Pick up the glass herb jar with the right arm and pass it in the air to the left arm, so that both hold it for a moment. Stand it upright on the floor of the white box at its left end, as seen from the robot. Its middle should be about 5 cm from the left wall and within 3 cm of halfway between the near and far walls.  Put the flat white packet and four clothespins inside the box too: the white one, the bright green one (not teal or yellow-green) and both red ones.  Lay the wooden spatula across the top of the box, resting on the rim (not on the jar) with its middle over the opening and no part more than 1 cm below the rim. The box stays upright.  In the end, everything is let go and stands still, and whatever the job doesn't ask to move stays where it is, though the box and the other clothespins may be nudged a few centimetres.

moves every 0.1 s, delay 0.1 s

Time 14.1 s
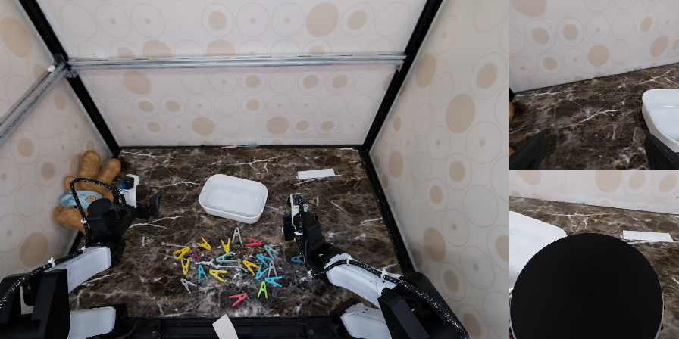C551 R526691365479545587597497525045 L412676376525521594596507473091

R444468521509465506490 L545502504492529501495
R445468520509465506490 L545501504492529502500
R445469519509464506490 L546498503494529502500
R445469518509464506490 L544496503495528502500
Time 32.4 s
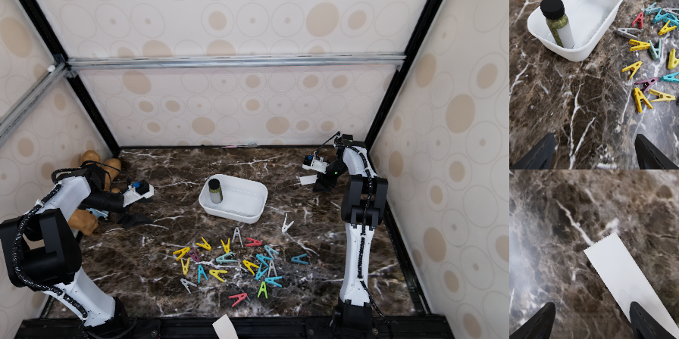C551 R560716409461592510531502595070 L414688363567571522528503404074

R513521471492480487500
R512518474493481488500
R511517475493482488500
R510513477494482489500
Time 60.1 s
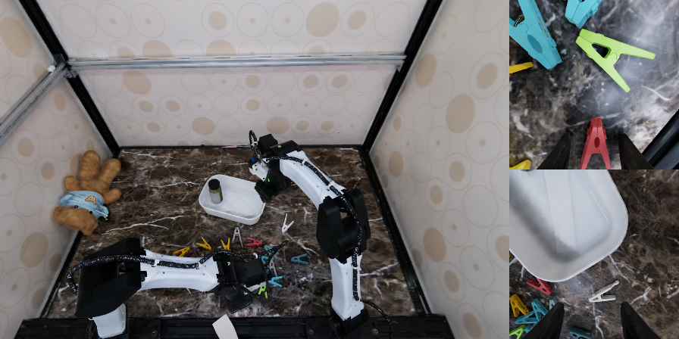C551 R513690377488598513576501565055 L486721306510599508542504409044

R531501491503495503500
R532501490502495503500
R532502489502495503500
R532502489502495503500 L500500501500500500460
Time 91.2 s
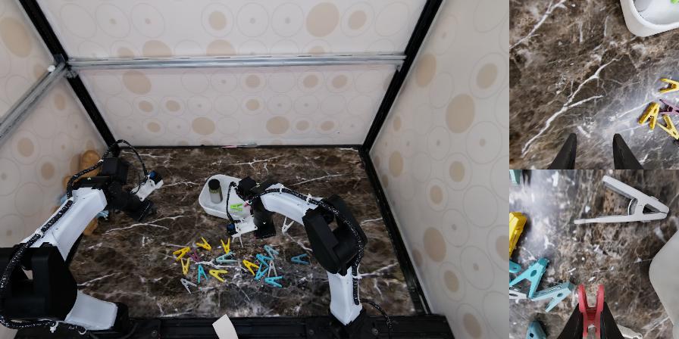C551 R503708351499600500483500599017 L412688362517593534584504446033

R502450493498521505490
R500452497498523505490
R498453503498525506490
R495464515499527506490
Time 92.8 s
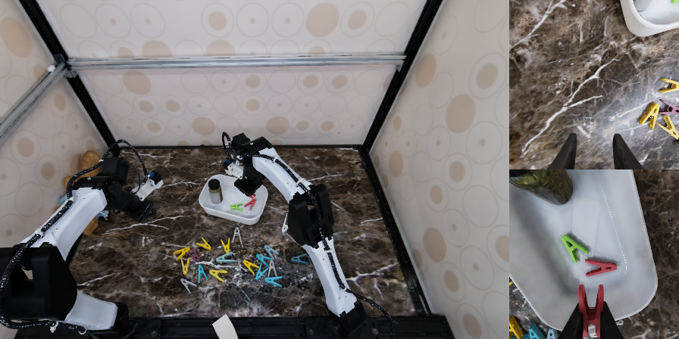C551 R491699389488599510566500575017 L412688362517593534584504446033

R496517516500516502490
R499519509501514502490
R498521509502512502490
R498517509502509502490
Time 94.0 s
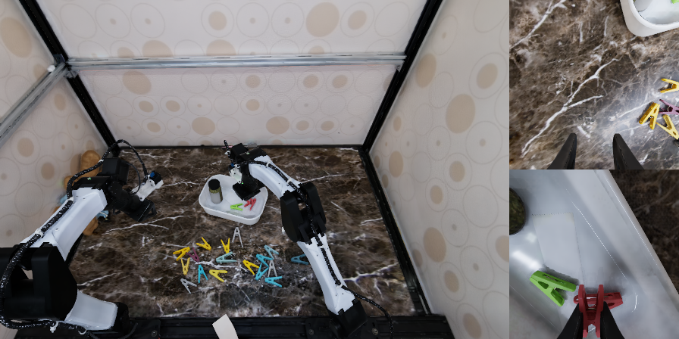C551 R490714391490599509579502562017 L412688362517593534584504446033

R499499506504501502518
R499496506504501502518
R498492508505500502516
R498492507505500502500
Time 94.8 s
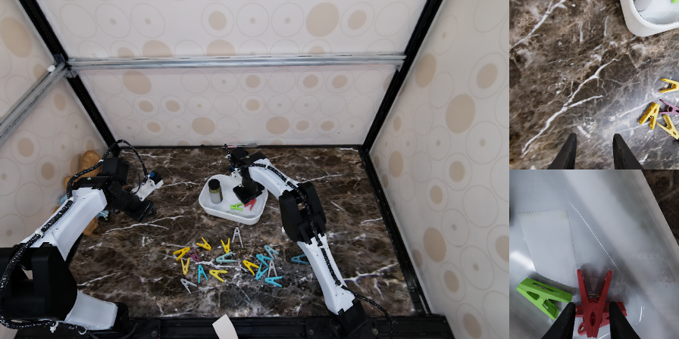C551 R490717392489599511579502561034 L412688362517593534584504446033

R500489503
R500495502
hold
hold
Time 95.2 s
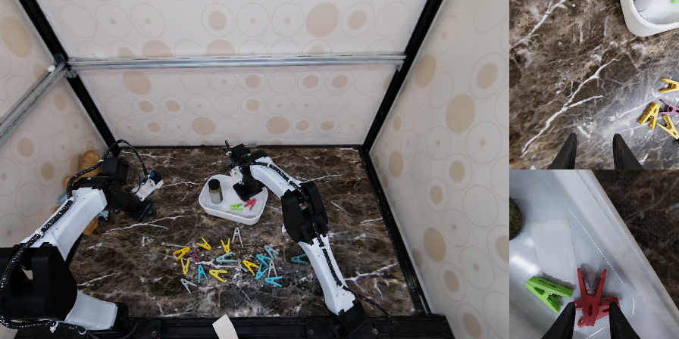C551 R490714393488598513579501561034 L412688362517593534584504446033

hold
R500503499
R501504498
R501505497
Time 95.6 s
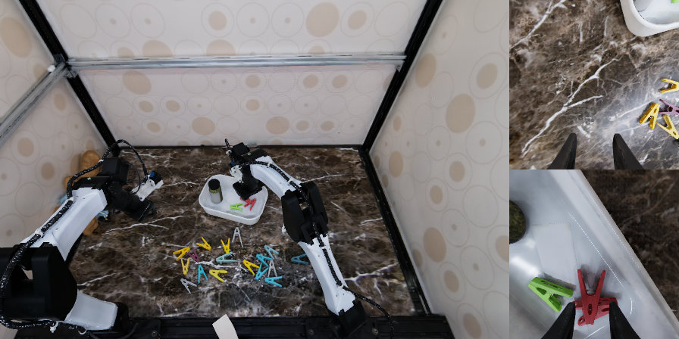C551 R490713394487598514579501561034 L412688362517593534584504446033

R501505498
R501505499
R500505499
R502494496500501500500
R505484494
R504470494500507500500
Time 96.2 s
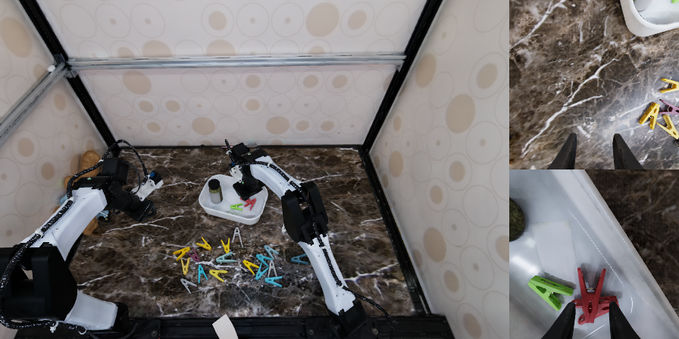C551 R490713393488598513579501561034 L412688362517593534584504446033

R504456496501513501500
R505445497503519502500
R508444496503523502500
R518455485501526501500
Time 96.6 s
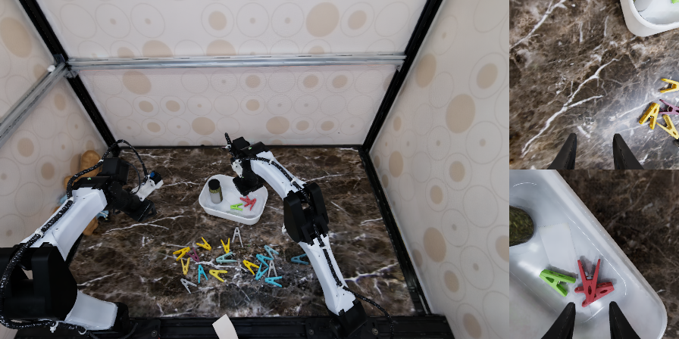C551 R492702394489598516587502550034 L412688362517593534584504446033

R525465478499528500500
R531476471499527500500
R532482470499527500500
R534489471500526501500
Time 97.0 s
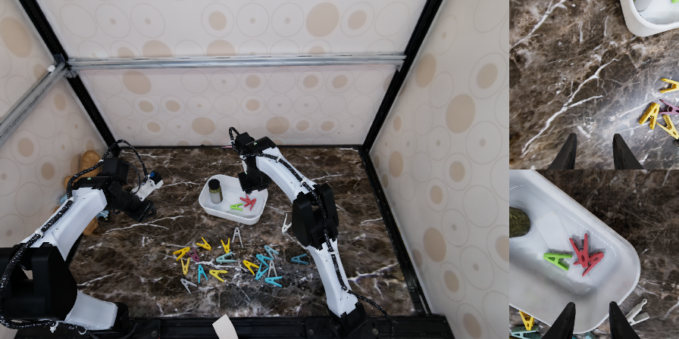C551 R500695384495599514596501528034 L412688362517593534584504446033

R533491477502525501500
R532494478503525502506
R531495479503525502506
R530499480503526502500
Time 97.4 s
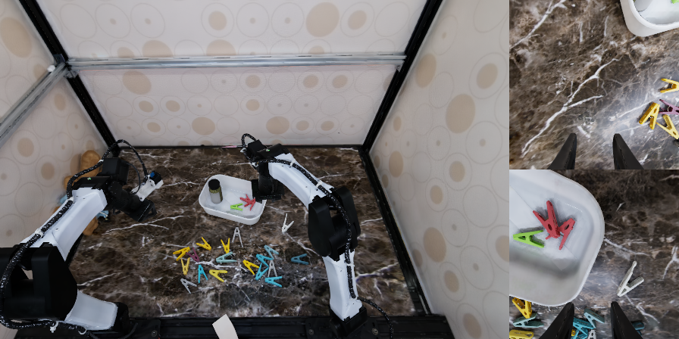C551 R512695375499599512600501504039 L412688362517593534584504446033

R530503481503527501500
R528511483503528501500
R524515485503527501500
R516512492503521501500
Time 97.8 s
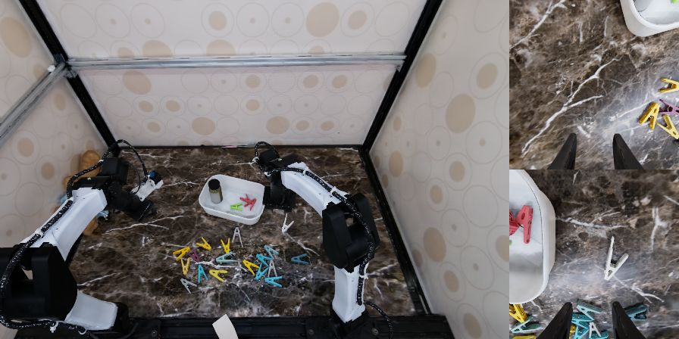C551 R521699367502600510598500479039 L412688362517593534584504446033

R510512497504518501500
R506511500505515501500
R506512498504514501500
R506510499504512501500
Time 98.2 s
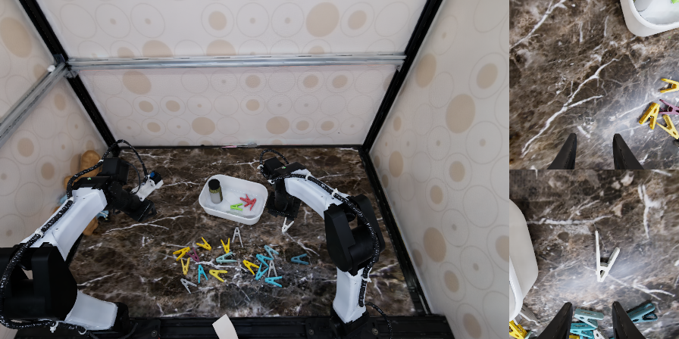C551 R524703365503599510594500467039 L412688362517593534584504446033

R506506501504510501500
R505504501504508500500
R504503500504507500500
R504505498503507500500
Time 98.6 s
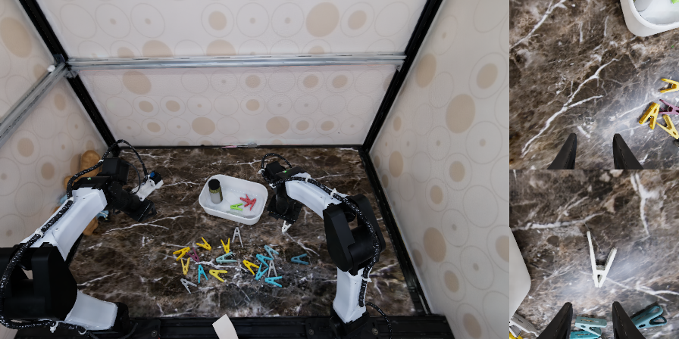C551 R525707365503599510591502458039 L412688362517593534584504446033

R505506497503506500500
R504504498503506500500
R503501499503504500500
R503498500503503500500
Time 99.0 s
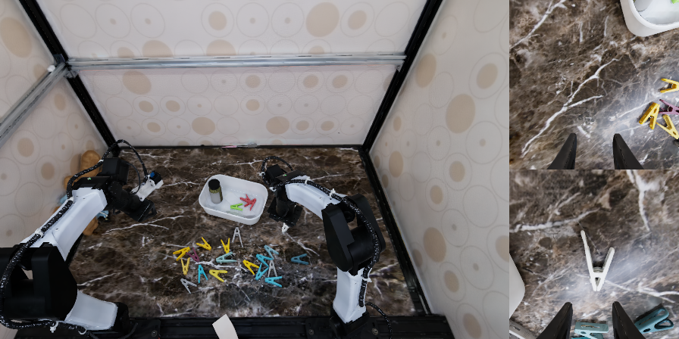C551 R525709364503599510589501455039 L412688362517593534584504446033

R503498499503502499500
R504497499502502499500
R504497498
R503497499
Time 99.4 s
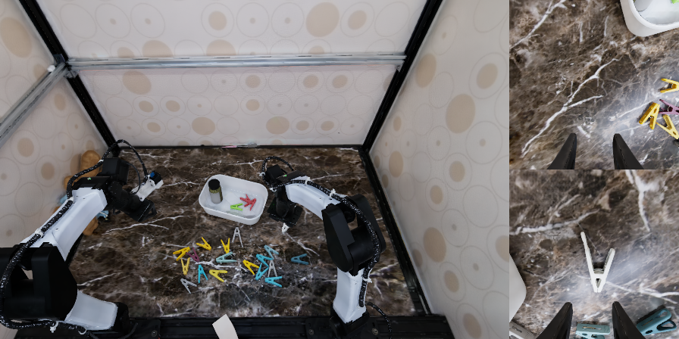C551 R526709364503599511588502453039 L412688362517593534584504446033

R502498499
hold
hold
hold
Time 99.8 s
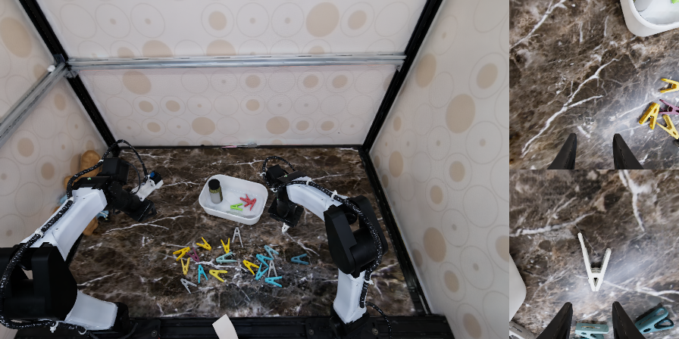C551 R526708364504599512588502453039 L412688362517593534584504446033

hold
R501509504
R501517508500501500500
R502524507
R503528506
R503528503
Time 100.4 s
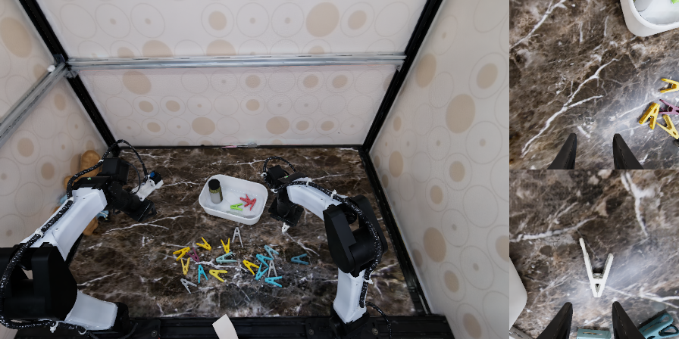C551 R527711366504599514587503452039 L412688362517593534584504446033

R502525502498500498500
R501521502
R501520501
R501517499
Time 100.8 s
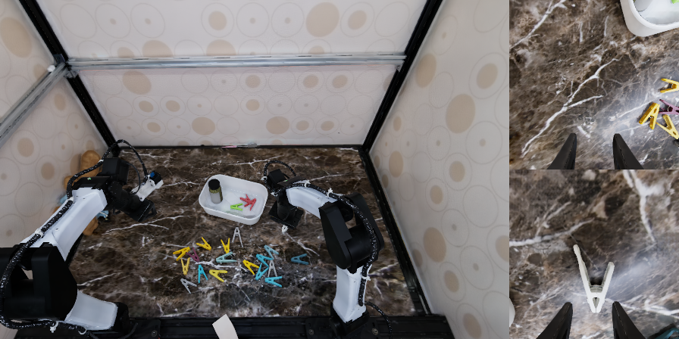C551 R527715366504599514587503451039 L412688362517593534584504446033

R501518498
R501518498
R502520497497500499500
R501518497497500499500
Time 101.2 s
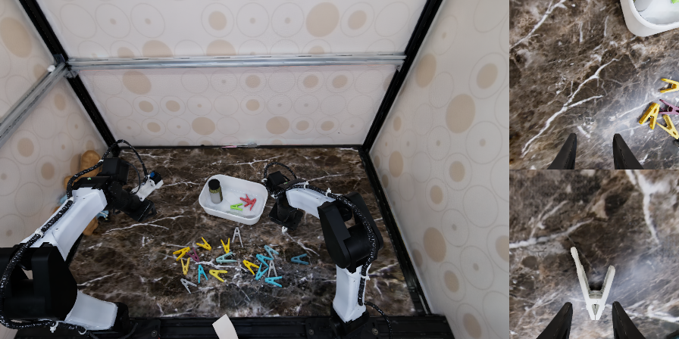C551 R527718366504599514587503451039 L412688362517593534584504446033

R501515497497500499500
R501512498497500499500
R501511498497500499500
R501511498497500499500
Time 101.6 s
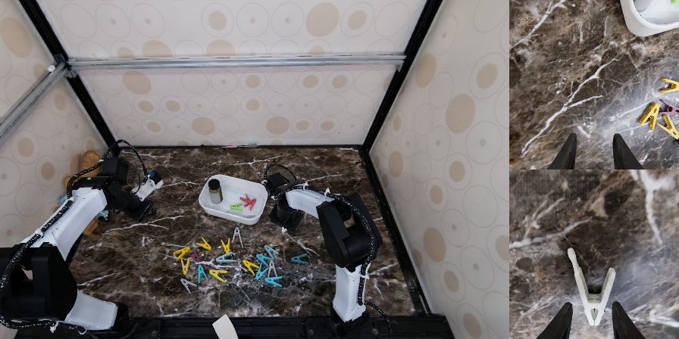C551 R527719366504599514587503451039 L412688362517593534584504446033

R501511498497500499500
R501509498497500499500
R500505499
hold
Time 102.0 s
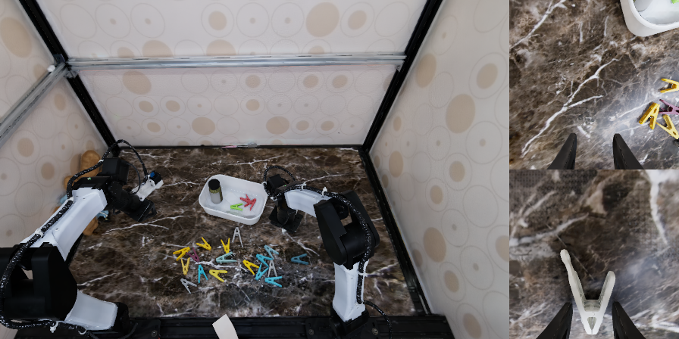C551 R528721365506599512587501451039 L412688362517593534584504446033

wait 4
R499499502
R499499502
hold
R499500501500500500461
R499500500500500500461
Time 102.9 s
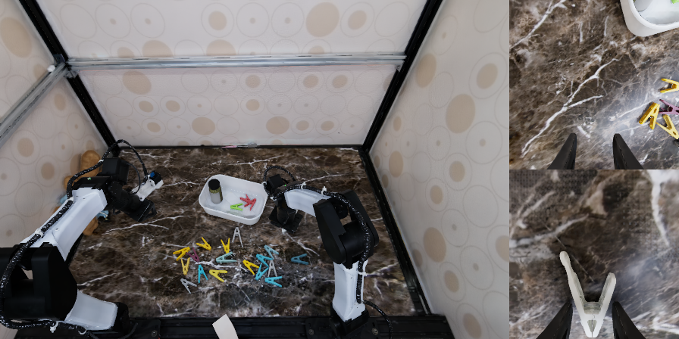C551 R528721365506599512587501451030 L412688362517593534584504446033

R500500499500500500480
R500500499500500500482
R500500499500500500482
R500500499500500500482
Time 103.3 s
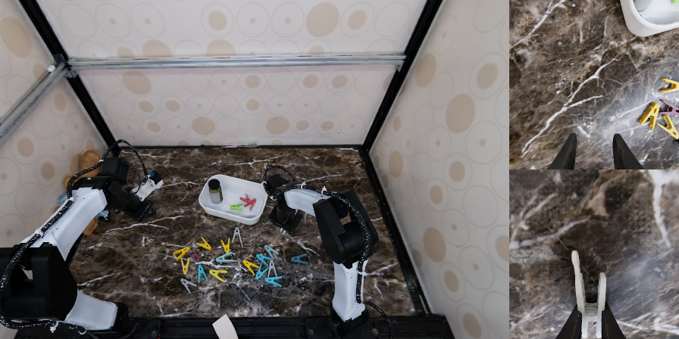C551 R528721366506599512587501451018 L412688362517593534584504446033

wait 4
R501489496 L506502492500505500500
R503479493 L513504484500510500500
R504466493 L521506473499515500500
R503453494 L528504467500520500500
R501446498 L530503464501522499500
R501445498 L530504463501523499500
